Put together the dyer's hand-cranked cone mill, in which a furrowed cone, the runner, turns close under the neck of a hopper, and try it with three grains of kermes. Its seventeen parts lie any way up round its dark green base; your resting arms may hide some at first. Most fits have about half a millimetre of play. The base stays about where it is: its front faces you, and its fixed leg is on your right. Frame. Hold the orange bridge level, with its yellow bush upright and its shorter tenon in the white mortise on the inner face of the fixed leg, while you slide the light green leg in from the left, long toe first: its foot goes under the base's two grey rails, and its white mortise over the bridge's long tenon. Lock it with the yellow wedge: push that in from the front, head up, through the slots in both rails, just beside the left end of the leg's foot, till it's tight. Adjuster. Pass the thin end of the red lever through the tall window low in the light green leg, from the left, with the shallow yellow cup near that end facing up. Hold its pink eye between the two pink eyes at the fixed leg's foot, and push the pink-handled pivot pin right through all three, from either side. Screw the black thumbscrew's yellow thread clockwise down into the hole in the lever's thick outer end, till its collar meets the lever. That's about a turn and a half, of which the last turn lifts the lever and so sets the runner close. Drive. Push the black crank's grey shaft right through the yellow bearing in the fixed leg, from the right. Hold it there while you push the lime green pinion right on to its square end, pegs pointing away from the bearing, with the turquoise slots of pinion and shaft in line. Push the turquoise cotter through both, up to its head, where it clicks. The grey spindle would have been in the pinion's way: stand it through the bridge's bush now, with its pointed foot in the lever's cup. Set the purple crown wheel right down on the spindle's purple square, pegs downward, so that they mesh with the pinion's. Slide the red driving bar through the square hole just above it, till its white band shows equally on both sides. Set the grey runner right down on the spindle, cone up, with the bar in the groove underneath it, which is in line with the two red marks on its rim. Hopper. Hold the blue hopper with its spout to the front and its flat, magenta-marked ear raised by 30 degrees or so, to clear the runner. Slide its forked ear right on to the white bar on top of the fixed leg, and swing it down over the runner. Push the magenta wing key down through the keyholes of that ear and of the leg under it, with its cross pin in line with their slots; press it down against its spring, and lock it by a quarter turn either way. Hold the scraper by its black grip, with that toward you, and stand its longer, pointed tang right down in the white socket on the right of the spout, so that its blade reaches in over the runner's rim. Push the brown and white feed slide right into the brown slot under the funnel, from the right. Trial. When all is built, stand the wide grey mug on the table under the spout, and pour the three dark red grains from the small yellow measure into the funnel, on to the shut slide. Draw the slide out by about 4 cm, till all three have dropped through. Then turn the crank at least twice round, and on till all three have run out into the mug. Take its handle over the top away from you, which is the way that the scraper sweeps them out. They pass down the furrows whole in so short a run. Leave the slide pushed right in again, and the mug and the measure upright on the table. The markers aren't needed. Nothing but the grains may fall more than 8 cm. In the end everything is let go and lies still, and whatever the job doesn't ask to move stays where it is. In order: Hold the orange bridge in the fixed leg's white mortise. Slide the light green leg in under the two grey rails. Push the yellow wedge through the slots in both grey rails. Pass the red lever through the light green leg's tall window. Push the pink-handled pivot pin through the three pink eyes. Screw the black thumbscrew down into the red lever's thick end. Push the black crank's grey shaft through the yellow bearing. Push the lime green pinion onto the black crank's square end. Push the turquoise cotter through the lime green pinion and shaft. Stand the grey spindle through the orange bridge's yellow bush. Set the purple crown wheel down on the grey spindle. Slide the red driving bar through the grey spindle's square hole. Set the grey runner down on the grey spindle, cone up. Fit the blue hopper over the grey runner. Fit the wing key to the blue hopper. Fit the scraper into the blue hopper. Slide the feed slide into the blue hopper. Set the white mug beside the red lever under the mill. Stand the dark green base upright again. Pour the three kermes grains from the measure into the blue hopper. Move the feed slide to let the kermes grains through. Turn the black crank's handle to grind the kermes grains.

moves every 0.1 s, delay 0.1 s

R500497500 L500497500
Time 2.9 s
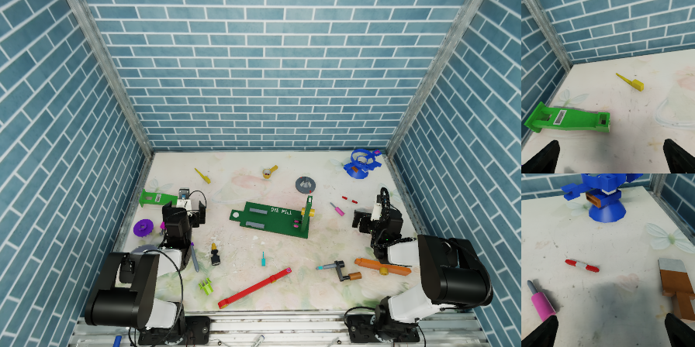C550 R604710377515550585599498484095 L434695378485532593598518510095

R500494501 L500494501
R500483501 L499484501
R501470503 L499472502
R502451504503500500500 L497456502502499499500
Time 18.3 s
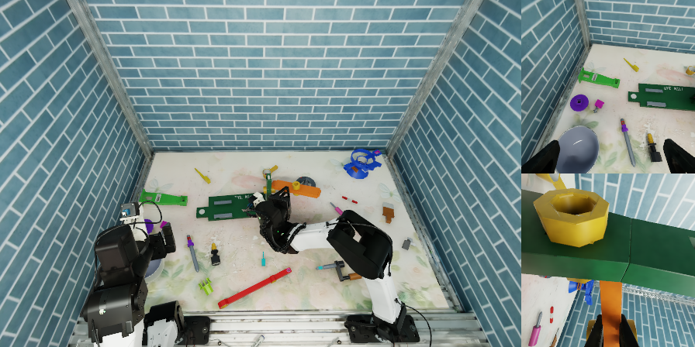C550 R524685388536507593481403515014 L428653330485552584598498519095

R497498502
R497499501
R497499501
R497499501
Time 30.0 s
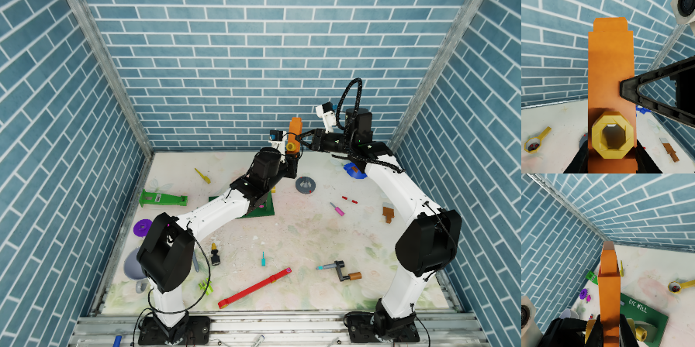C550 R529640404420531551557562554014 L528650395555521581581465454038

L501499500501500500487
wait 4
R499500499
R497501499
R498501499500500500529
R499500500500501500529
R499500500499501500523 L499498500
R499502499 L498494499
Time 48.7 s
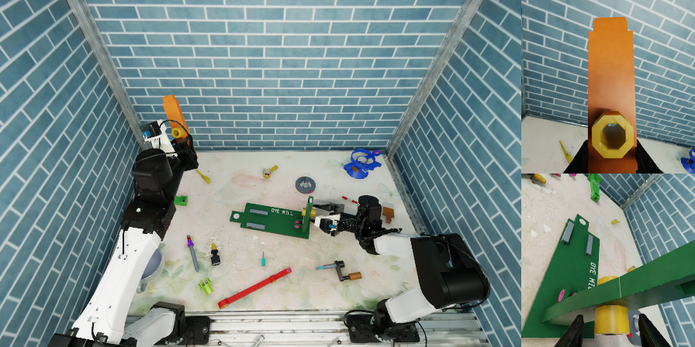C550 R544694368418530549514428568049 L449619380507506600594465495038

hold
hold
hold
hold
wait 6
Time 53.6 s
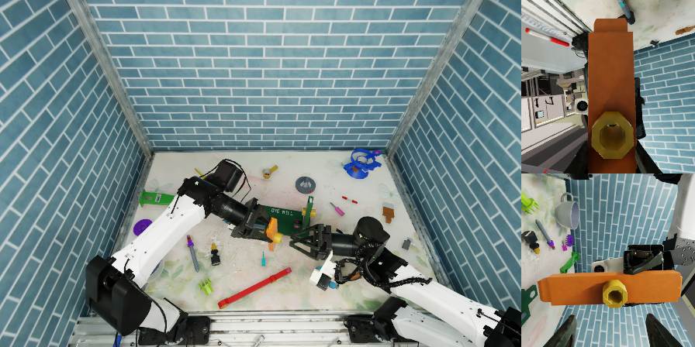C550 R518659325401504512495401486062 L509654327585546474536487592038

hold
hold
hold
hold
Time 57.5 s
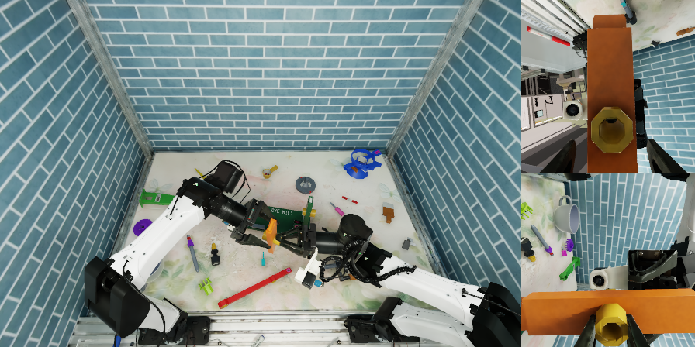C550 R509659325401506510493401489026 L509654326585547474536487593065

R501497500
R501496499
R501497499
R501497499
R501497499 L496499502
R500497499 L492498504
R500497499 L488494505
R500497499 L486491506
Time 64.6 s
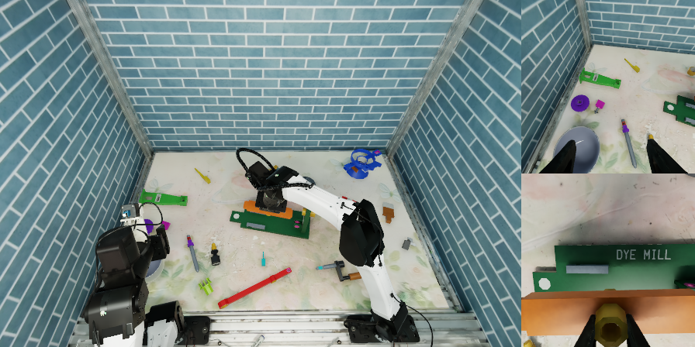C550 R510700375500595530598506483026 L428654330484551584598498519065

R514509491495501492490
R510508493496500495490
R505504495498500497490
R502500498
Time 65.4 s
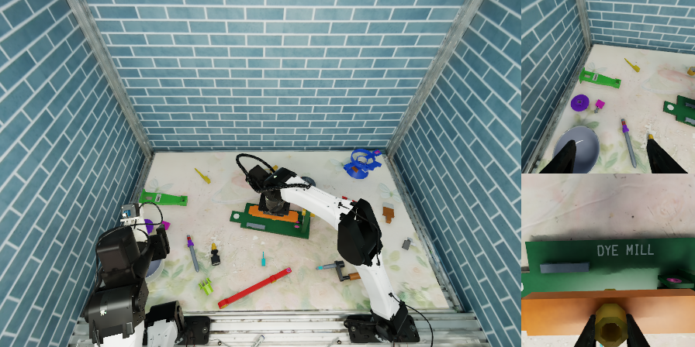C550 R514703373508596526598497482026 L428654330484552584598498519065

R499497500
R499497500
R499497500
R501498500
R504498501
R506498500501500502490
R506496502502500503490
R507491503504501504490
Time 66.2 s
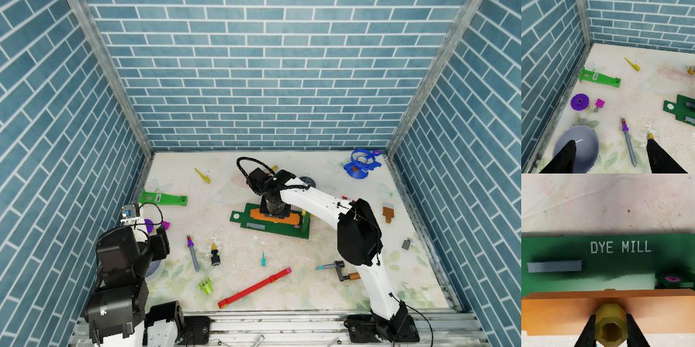C550 R516705372510596524598494482026 L428654330484552584598498519065

R504486506505501505490
R502484506505500505490
R501484506504500505490
R500486506504499504490
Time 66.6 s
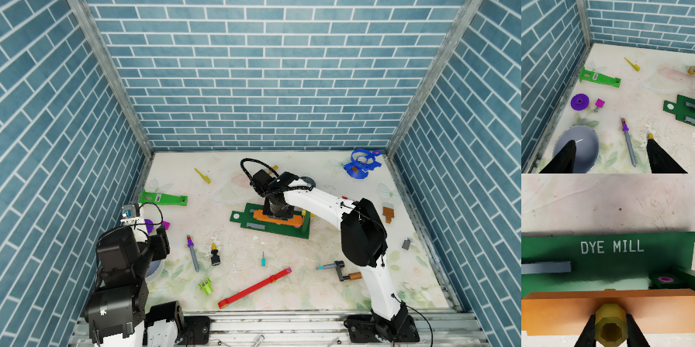C550 R519707371510596524598495481026 L428654330484552584598498519065

R500488505503499503490
R499488505503499503490
R498488505503499503490
R499488505503499503490
R498488505503499503490
R499488504503499503490
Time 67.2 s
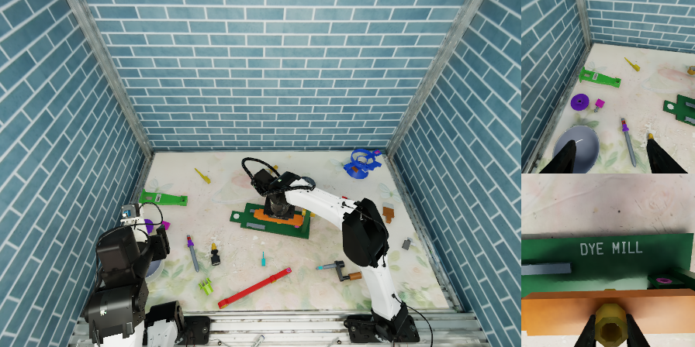C550 R519706371510596525598495481026 L428654330484552584598498519065

R499491503502499503490
R499496502
hold
R499504499
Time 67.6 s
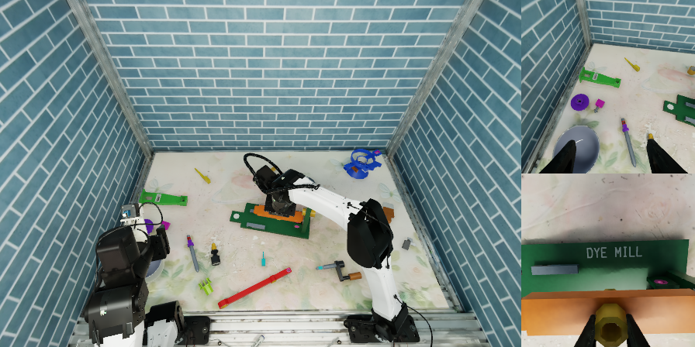C550 R519702373507596528598499481026 L428654330484552584598498519065

R499503498
R499503498
R498503499
R499502499
R498502499
R499502499
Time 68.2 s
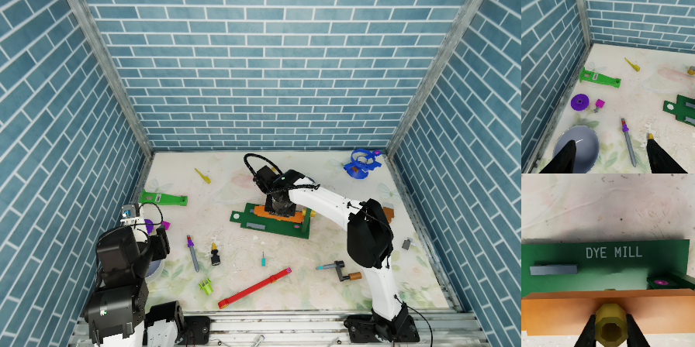C550 R519703373507596528598499482026 L428654330484552584598498519065

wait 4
R500502499499500499490
R501503499
R501503499
R501503499
R501503499
R501503499
R501503499
R501503499
R501503499
R501503499
R501503499
R501503499
R501503499
R501503499
R501503499
R501503499
R501502499
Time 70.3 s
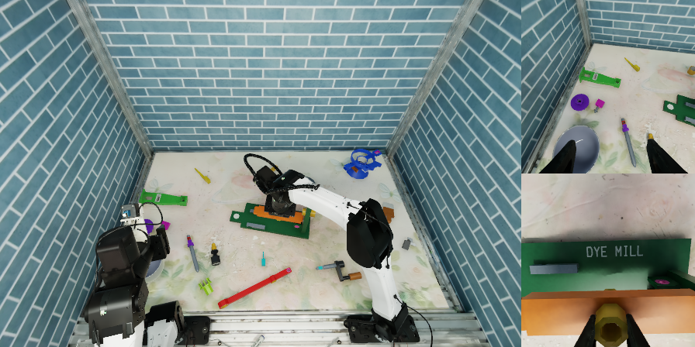C550 R519703372506596527598499482026 L428654330484552584598498519065

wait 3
R502500499
R503500499
R504500499
R504498500
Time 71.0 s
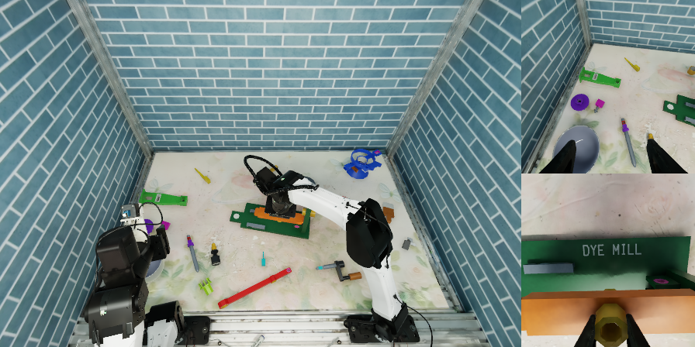C550 R519704372508596526598497482026 L428654330484552584598498519065

R500500500500500500490
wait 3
R500499501
R499498501
R499497502
R498496502
R498496502
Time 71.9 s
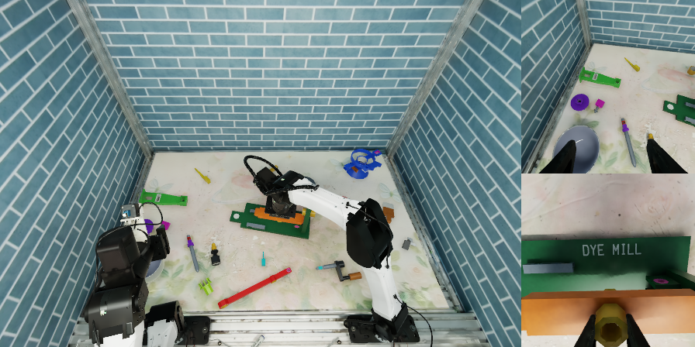C550 R519704372508596526598497482026 L428654330484552584598498519065

R498496502
R499496502
R498496502
R498496502
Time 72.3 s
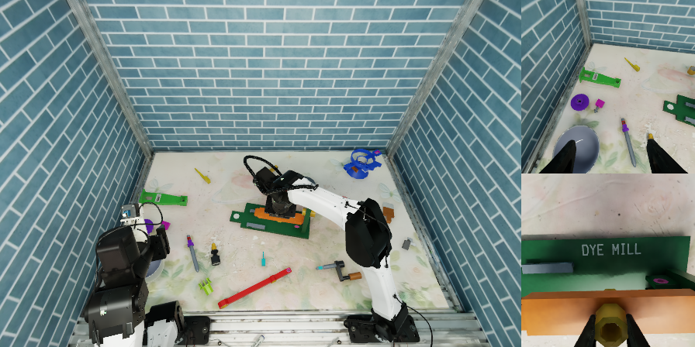C550 R519705372508596525598496482026 L428654330484552584598498519065

R498496502
R498496502
R498497502
R499498502
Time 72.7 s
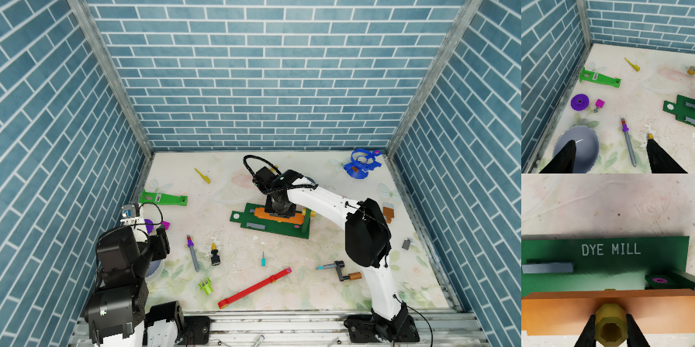C550 R519704372508596525598496482026 L428654330484552584598498519065

R499498502
R499498501
R499498501
R499498501
R499498501
R499499501
R499499501
R499498501
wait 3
R499498501502500502490
R499497502502500502490
R500498501
R502498499
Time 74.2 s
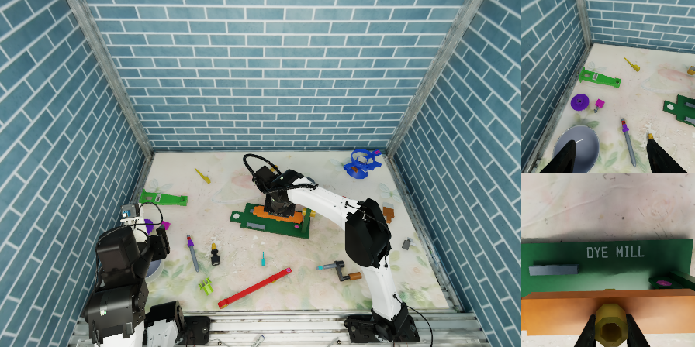C550 R518704373507596527598498482026 L428654330484552584598498519065

R503499497
R504499497
R504498497
R502495499
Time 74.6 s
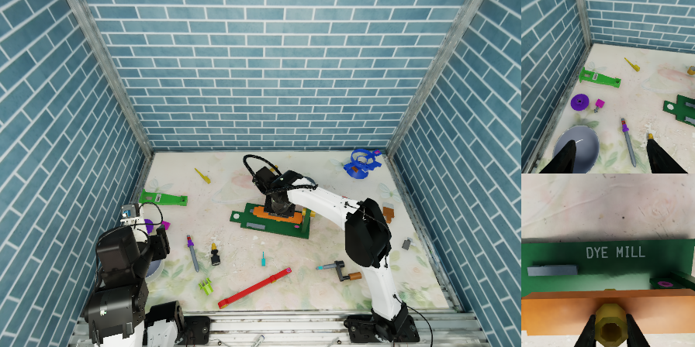C550 R519705373507596527598498482026 L428654330484552584598498519065

R501495500
R501497500
hold
hold
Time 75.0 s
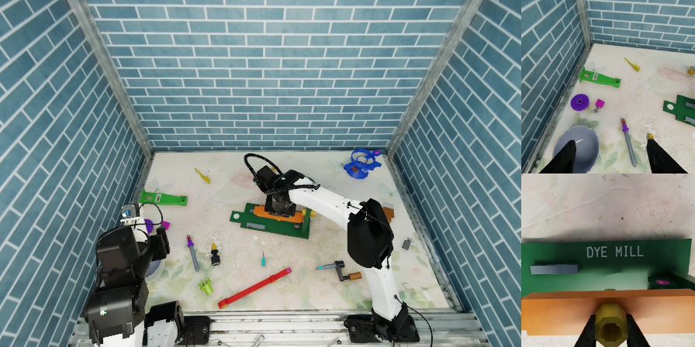C550 R519703373506596528598499482026 L428654330484552584598498519065

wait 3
R501503499499500499490
R501503499
R501502499
R501502499
R501502499
R501502499
R501502500
R501502500
R501502500
R500502500
R499502500
R499502500
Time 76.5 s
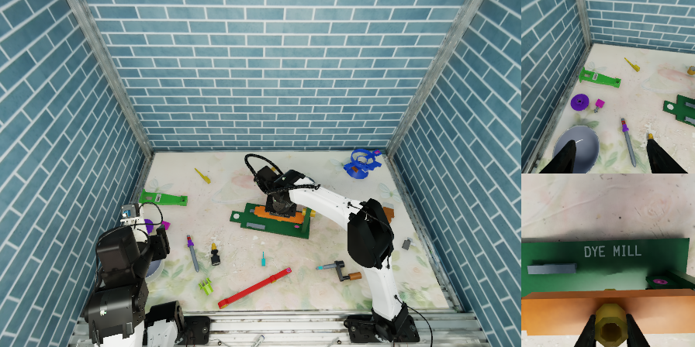C550 R519703372507596527598498481026 L428654330484552584598498519065

R499502500
R499502500
R499501501
R499501501
R499501500
R499501501
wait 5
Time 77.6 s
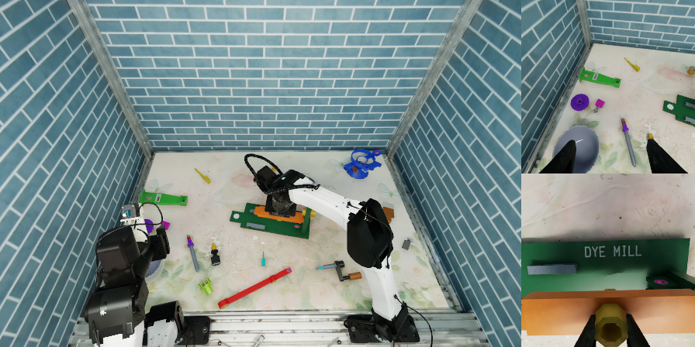C550 R519703372507596527598498482026 L428654330484552584598498519065

R500501500
R501501499
R502501499
R503501499
R503501499
R503501499
R503501499
R503501499
R503501499
R502501499
R502500499
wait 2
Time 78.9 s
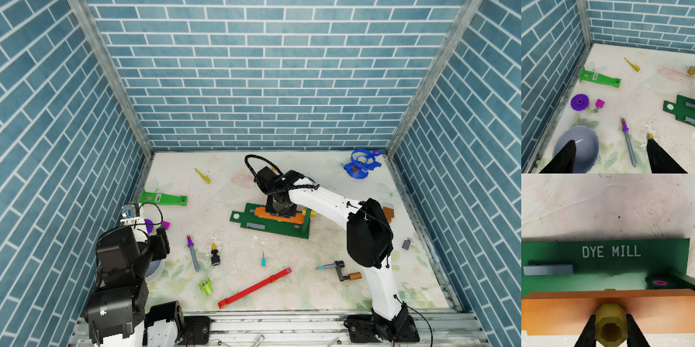C550 R520704372507596526598498482026 L428654330484552584598498519065

R501499499
R501499499
R501499498
R501498498
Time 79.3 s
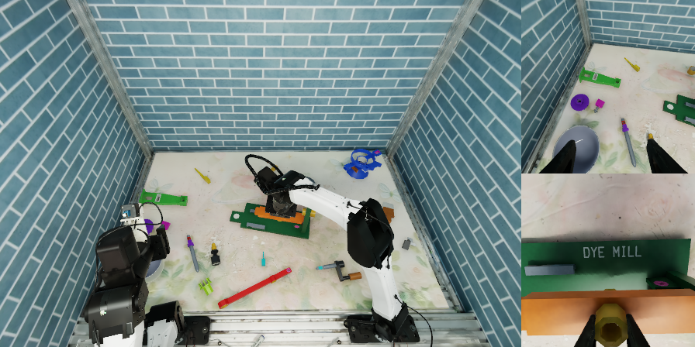C550 R520704372507596527598498482026 L428654330484552584598498519065

R500498498
R499497497
R499497497
R499496496
R499496496
R499496496
R499496497
R499496497
R500496497
R500497497
R501497498
R501497498
R501497498
R501497499
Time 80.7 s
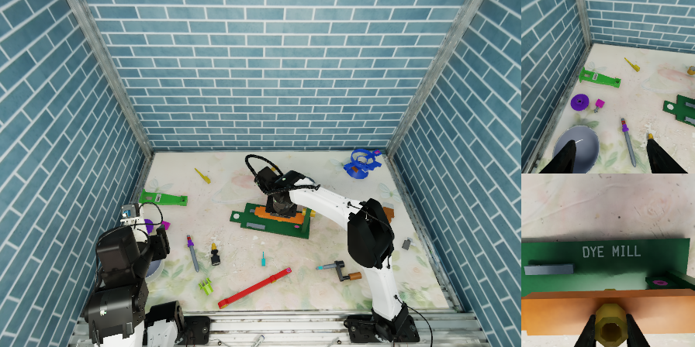C550 R520704372507596527598498482026 L428654330484552584598498519065

R500498500
R499498501
R499498501
R499498501
hold
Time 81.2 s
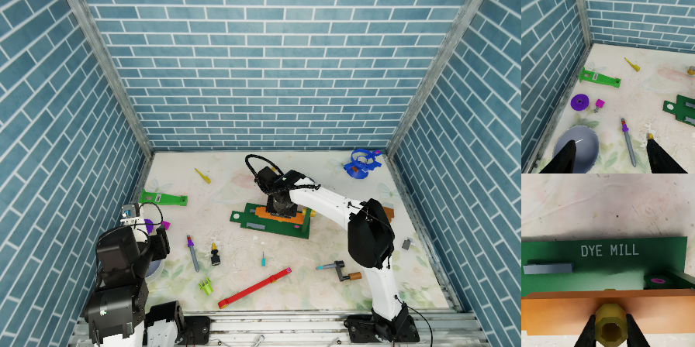C550 R520704372507596526598498481026 L428654330484552584598498519065

hold
R500500501
R502501502
R503501502
R504502502
R504503502
R503503501
R503503501
R503503501
R503503501
R503503501
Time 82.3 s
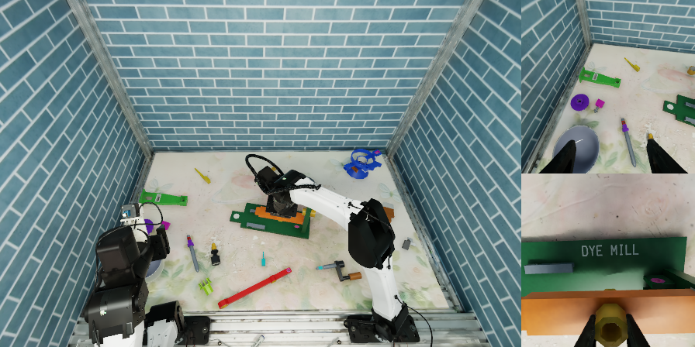C550 R520703372507596527598498481026 L428654330484552584598498519065

R503503501
R502503501
R501502501
R501502501
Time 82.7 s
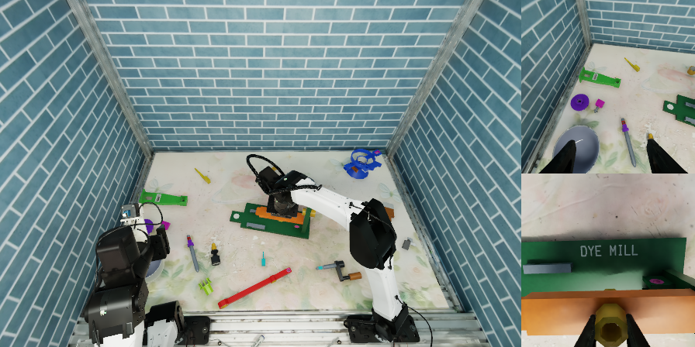C550 R521704372507596527598498482026 L428654330484552584598498519065

R501502501
R501502501
R501502501
R501502501
R501502500
R501502500
R500502501
R501502501
R500502501
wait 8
R502502500
R503501500
R503501500
R503502500
R503502500
R503502500
R503502500
R503502500
R503502500
R503502500
R500502499 L498498505498498498505
R497502499 L496496509497495495505
R497501499 L488497522493487491500
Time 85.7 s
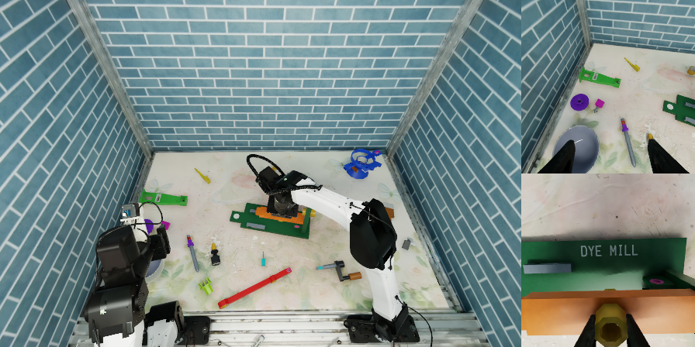C550 R521704372506596527598499482026 L428654331485553584598497519068

R498501499 L480499530489479487500
R498502499 L472505543486470485500
R498501499 L466510550485462484500
R498502499 L466520555486457487500
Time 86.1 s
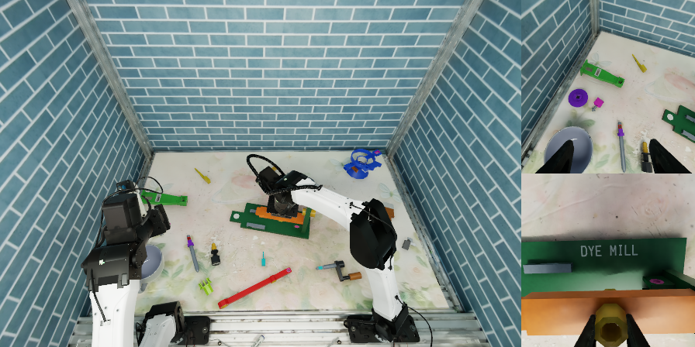C550 R521704372506596527598499482026 L424653344480566573592489536069

R498502499 L465525556487454490500
R498502499 L468533554490454495500
R498501499 L469536551492454500500
R498501499 L474542546495456505500
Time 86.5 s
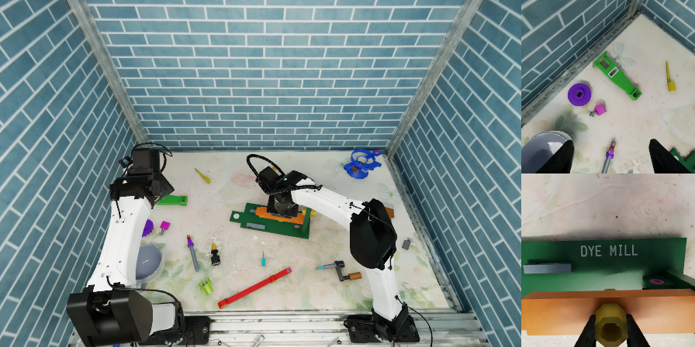C550 R521704372506596527598499482026 L416665368464580548570489571069

R498501499 L476547543496458508500
R498501499 L479554537497461512500
R498501499 L481556533498464515500
R498501499 L484558526500468518500
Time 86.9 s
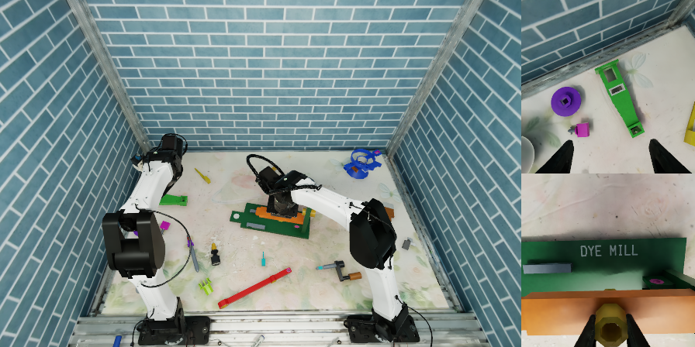C550 R521704372507596527598498482026 L412684387448581527540496592069

R498501499 L486559521501470520500
L487554513501475521500
L488548510502479521500
L489531500501484518500
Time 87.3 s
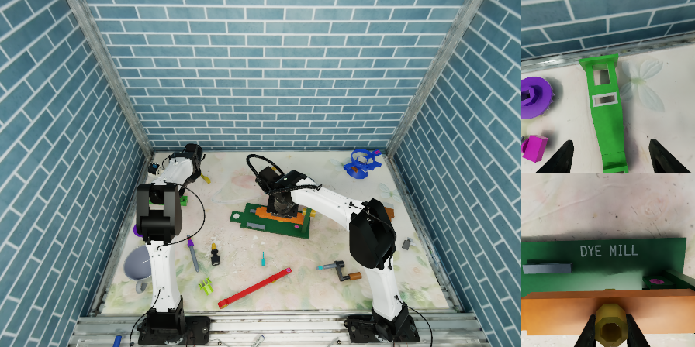C550 R521704372507596527598498482026 L411704398434574513517498598069

L489516495501489515500
L490501491499493512500
L491494490497496510500
L493495489496497508500
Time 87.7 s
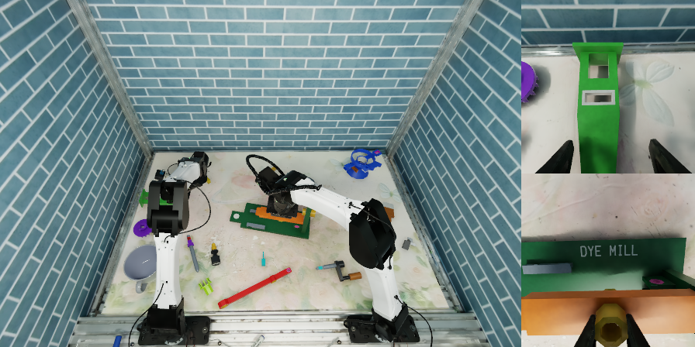C550 R521704372507596527598498482026 L410715402426567508505493600069

L494497487494498507500
L494499486492499506500
L494499486492500506500
L495500487492500506500
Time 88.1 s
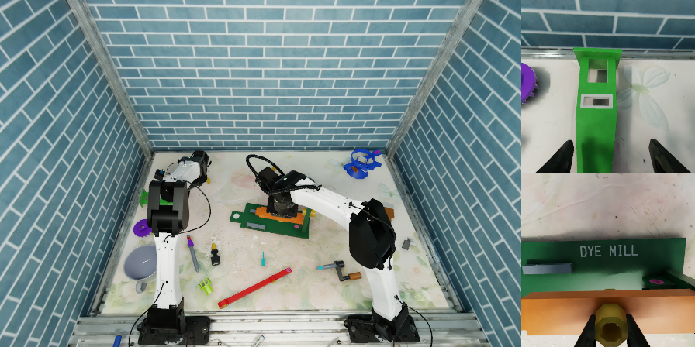C550 R521704372507596527598498482026 L409713402424565508503491600069

L497500488492500504500
L498502490493500502500
L499502493495500501500
L500500497
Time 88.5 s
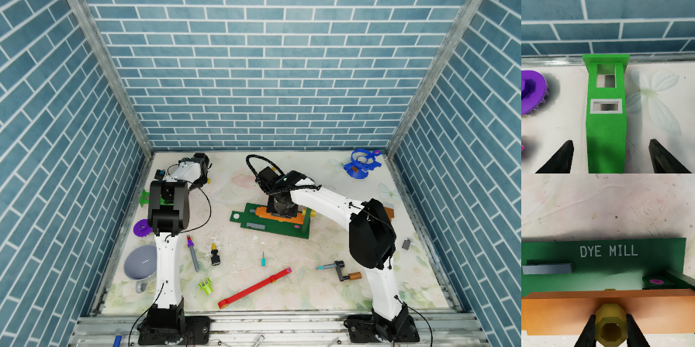C550 R521704372507596527598498481026 L408714399422562504503497600069

hold
hold
hold
hold
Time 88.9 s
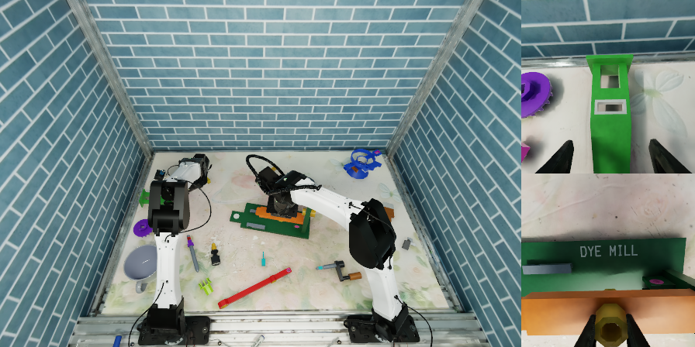C550 R521704372507596527598498481026 L408714398421562503503499600069

L497501501
L494503501
L487507501
L481512500
L477515500501500500500
L473515501
L477511503
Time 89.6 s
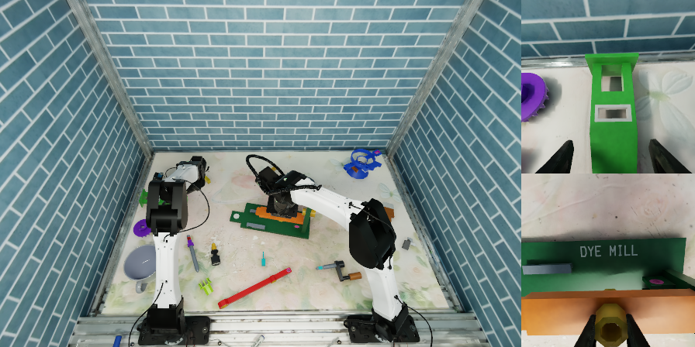C550 R521704372507596527598498481026 L404717398421562503503499600069

L482510504
L488507505
L491505504
L493504503
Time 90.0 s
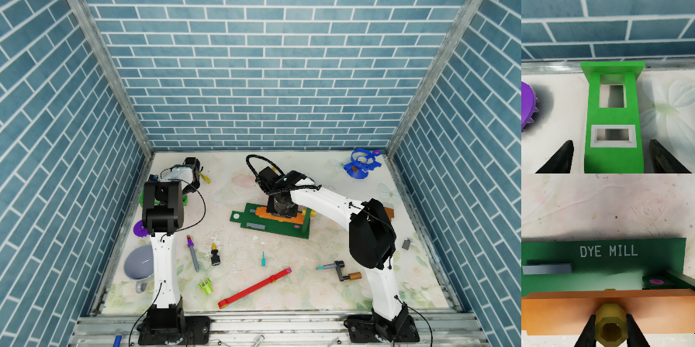C550 R521704372507596527598498481026 L400720398421561504503498600069

L494504501
L495504500
L495504499
L495504499
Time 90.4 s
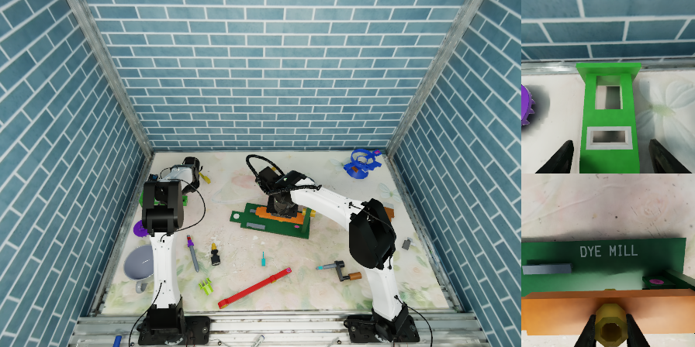C550 R521704372507596527598498481026 L399720399421561504503497600069

L495503499
L497501500
hold
hold
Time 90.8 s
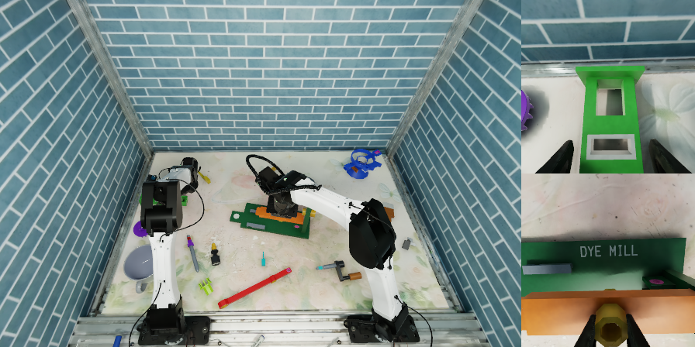C550 R521704372507596527598498481026 L398720399421561504503498600069

hold
L501500500500500500462
L501500500500500500462
L501500500500500500479
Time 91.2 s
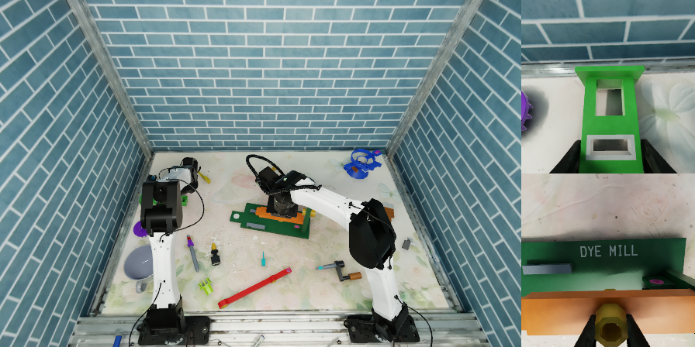C550 R521704372507596527598498481026 L398720399421561504504498600049

L501500500500500500487
L501500500500500500487
L501500500500500500487
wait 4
L500495500
L500490501
L503479502
L505469503500501499490
L513460506501502494490
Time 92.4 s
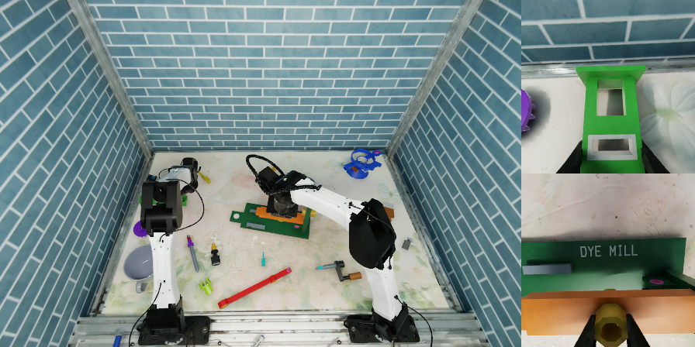C550 R521704372507596527598498481026 L398720398421562503504500600046

L519453508502504490490
L538450509503507480490
L554448508503510471490
L570445504503512463490
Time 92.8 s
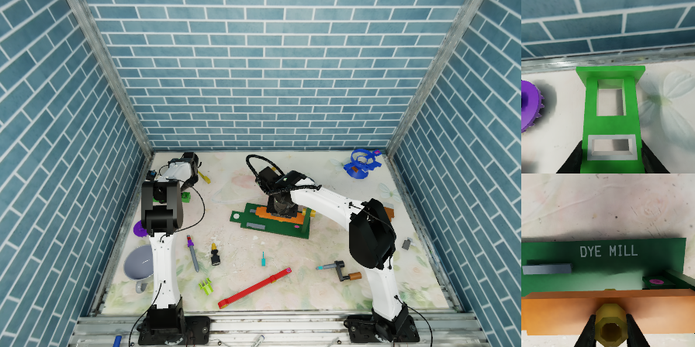C550 R521704372507596527598498481026 L404715399430571503507503600046

L580445499502514458490
L585445491500515456490
L588444484499515456490
L588441478499515456490
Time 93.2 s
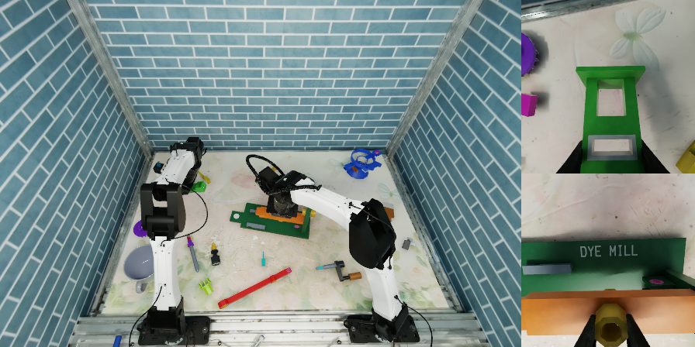C550 R521704372507596527598498481026 L423706400457590508517499599046

L587437473499514457490
L583437469499513458490
L579439467499512458490
L567454471497508460490
